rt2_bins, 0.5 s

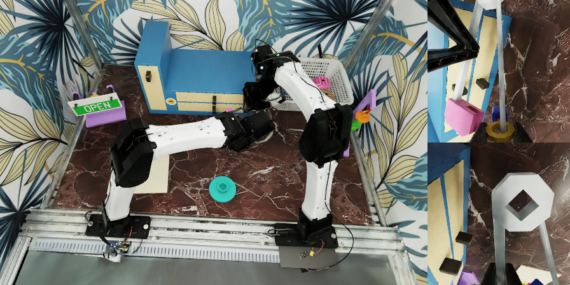R 396 -101 153, 7 32 -95, -95 -27 -16, 7. L 315 -57 158, 74 3 -67, -64 -28 -72, 22. Camera -173 6 848, 52 0 -86, 4 -100 2

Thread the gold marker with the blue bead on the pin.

0 128 128 128 128 128 128 255 137 114 124 153 91 118 255
